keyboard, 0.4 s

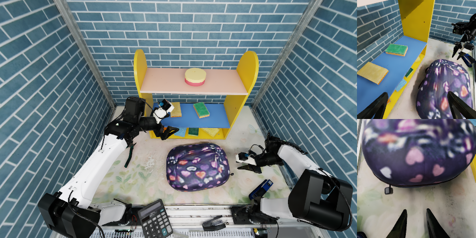R 328 703 271, -64 76 9, 5 -7 100, 30. L -27 484 382, 79 46 42, 47 -1 -88, 93. Camera 798, 1 77 64, 100 -1 0

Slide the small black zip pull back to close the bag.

R> d5 r3 s10 q1 l3
